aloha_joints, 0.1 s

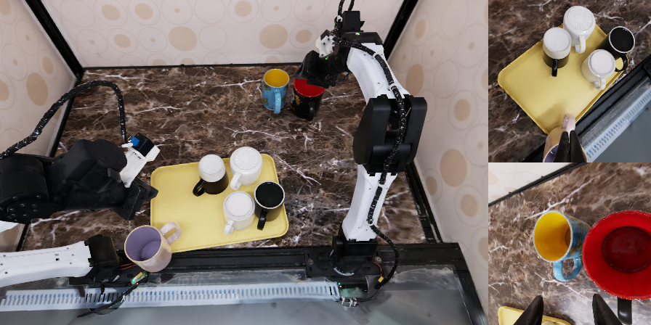R joints -1 114 106 -52 -26 16, 493 -234 181, 44 44 -78, -4 -86 -51, 45. L joints -64 48 67 -75 -7 -27, 101 145 251, 36 -45 -81, -60 -78 17, 0. Camera -167 -45 821, 51 -1 -86, -3 -100 -1
[-1.124, 0.830, 1.177, -1.316, -0.130, -0.475, 0.00, -0.011, 1.996, 1.851, -0.907, -0.456, 0.285, 0.49]

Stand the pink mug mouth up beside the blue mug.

[-1.141, 0.818, 1.168, -1.343, -0.103, -0.412, 0.43, -0.011, 1.984, 1.859, -0.931, -0.462, 0.281, 0.49]
